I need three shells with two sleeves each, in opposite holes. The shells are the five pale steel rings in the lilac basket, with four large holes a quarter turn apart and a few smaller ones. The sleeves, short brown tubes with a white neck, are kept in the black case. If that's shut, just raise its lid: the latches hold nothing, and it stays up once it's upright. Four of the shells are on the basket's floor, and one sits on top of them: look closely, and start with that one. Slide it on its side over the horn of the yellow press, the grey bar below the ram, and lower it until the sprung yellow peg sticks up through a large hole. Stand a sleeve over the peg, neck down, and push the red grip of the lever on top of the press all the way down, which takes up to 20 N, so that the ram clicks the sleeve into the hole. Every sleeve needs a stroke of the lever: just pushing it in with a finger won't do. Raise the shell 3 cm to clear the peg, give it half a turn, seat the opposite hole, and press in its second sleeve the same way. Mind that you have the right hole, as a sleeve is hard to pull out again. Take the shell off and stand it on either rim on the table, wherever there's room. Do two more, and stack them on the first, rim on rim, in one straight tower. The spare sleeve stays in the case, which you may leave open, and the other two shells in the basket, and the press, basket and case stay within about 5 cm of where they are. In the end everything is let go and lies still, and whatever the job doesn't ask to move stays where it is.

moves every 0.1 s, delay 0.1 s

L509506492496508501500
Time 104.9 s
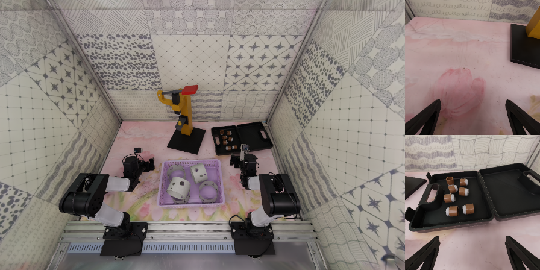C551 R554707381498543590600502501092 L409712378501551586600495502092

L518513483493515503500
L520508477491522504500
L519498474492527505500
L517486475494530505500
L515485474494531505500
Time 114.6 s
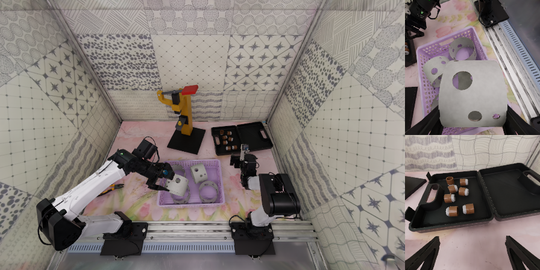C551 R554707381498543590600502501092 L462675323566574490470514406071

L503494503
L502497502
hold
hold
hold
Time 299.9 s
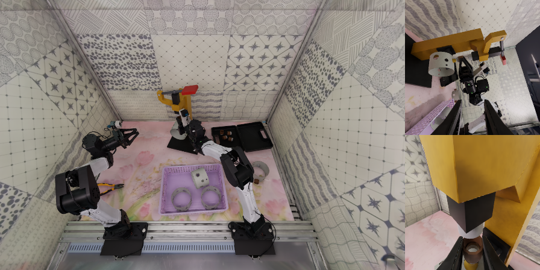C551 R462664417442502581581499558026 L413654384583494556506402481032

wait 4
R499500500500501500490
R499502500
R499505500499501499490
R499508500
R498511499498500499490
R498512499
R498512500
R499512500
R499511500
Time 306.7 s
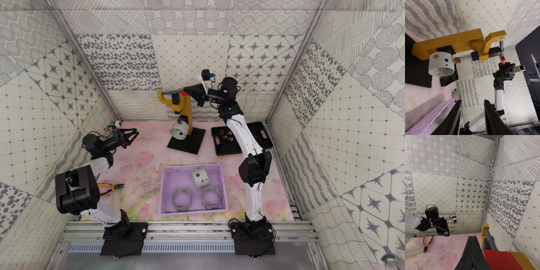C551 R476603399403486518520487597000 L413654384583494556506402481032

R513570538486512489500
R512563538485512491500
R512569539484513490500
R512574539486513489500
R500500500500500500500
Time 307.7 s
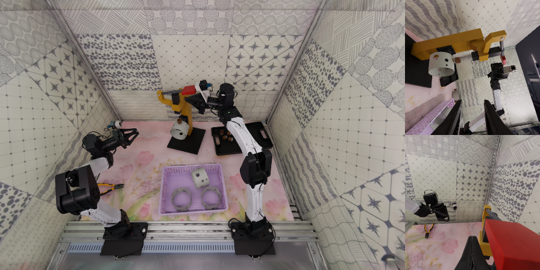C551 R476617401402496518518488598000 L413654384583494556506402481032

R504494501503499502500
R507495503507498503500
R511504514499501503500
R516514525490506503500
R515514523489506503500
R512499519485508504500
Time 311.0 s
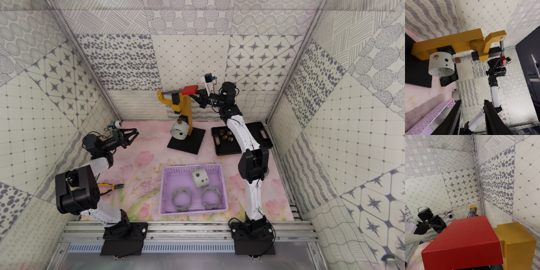C551 R481617411404492528526517595000 L413654384583494556506402481032

R549484485503503501500
R539475491505507502500
R529471496506511502500
R516460499510512502500
R510452501513514503500
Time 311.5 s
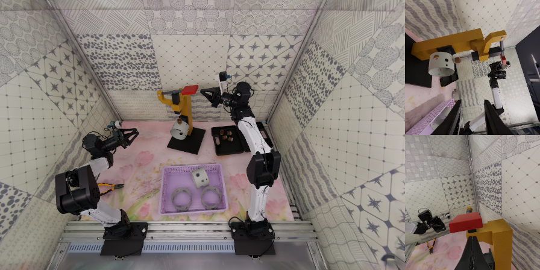C551 R495610409407488535534514593000 L413654384583494556506402481032

R499454500512511502500
R490464500508508500500
R479485503503504499500
R475506510498501498500
R477525519494500497500
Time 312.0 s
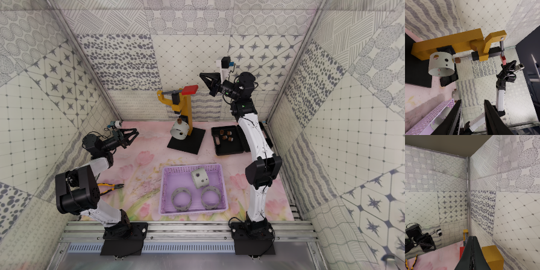C551 R493588405412475541543498590000 L413654384583494556506402481032

R481531523492500496500
R486527519494500496500
R488518512496500497500
R489513507497500497500
R489512507498500497500
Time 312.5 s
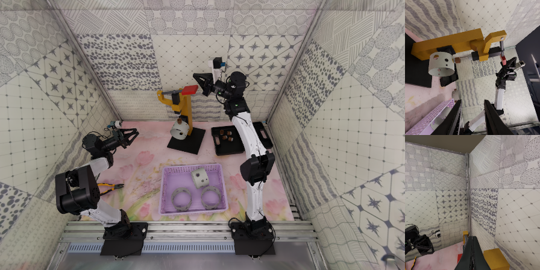C551 R487591409412477542543500590000 L413654384583494556506402481032

R489515509497499497500
R489519511496499497500
R492522512495499496500
R494522511495500496500
R496520510496500496500
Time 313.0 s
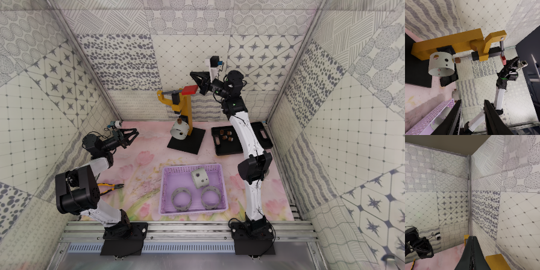C551 R484589408412476541542499591000 L413654384583494556506402481032

R497518509496500497500
R496518508496499497500
R496518508496499497500
R497517508497499497500
R497514506497499498500
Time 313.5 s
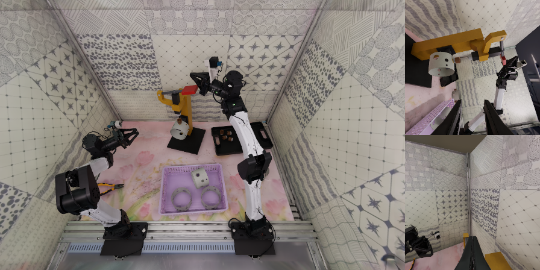C551 R483591410412477542543500590000 L413654384583494556506402481032

R498508502
R499502499
R500500498
hold
hold
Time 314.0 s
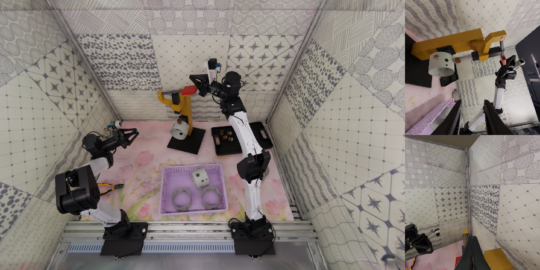C551 R483594411411479542542501591000 L413654384583494556506402481032

hold
hold
R501497499
R501497498
R501497498
R500502495504498498500
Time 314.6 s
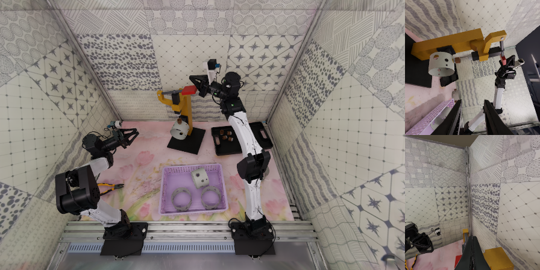C551 R482596411411480542542502591000 L413654384583494556506402481032

R499505491507496495500
R499517490506495493500
R501523490504495492500
R501529491500495491500
R499540495497494490500
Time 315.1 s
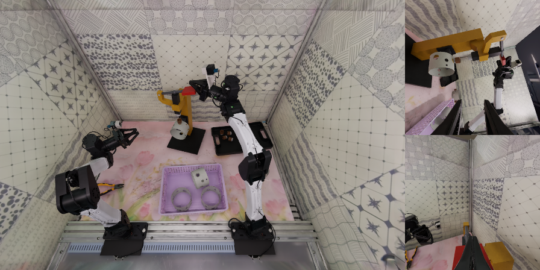C551 R482602410409484538539496592000 L413654384583494556506402481032

R497552499494494489500
R496555500492493489500
R495562501491493488500
R494569502489493487500
R493565503488495488500
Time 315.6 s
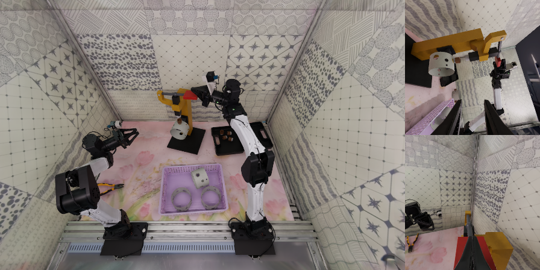C551 R484610409407491535535490593000 L413654384583494556506402481032

R493570505488496489500
R493575507488497489500
R493566507488498491500
R494565506487499491500
R494562505486499492500
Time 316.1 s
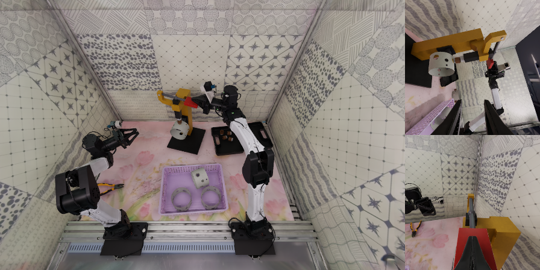C551 R484624409405500532531489594000 L413654384583494556506402481032

R495562505486500492500
R496558504486500493500
R496554503486500493500
R497552503486500493500
R497553503484500493500
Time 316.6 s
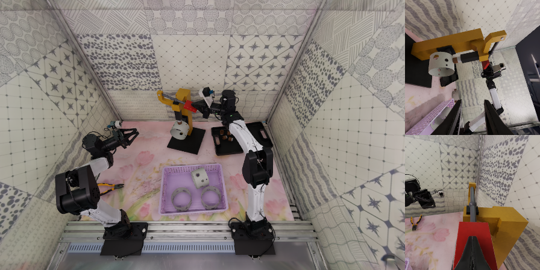C551 R483632409405504531531489595000 L413654384583494556506402481032

R497553503484500493500
R497550503484500494500
R497552503484500494500
R497555503484500494500
R497558503483500494500
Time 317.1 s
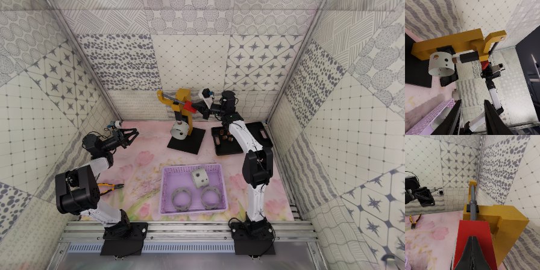C551 R483633409405504531530487594000 L413654384583494556506402481032

R496558503482500494500
R496558504481500494500
R496558504480500494500
R496558504480500494500
R496558504480500494500
